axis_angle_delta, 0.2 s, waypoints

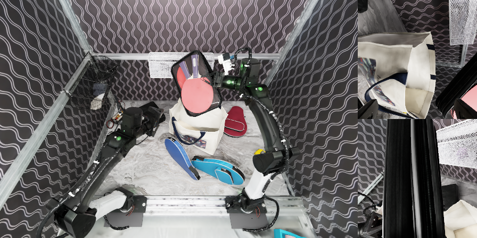R 440 -78 463, 45 88 -16, 64 -45 -62, 33. L 323 134 319, 76 -49 -43, 30 -32 90, 89. Camera -123 38 883, 62 0 -79, 0 -100 0

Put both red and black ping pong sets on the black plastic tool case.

right position: -0.9 0.8 -1.3; rotation: 0.49 0.85 0.21 19.0; gripper: 0.0
left position: -0.1 -1.3 3.9; rotation: -0.71 -0.42 -0.56 21.6; gripper: 9.0
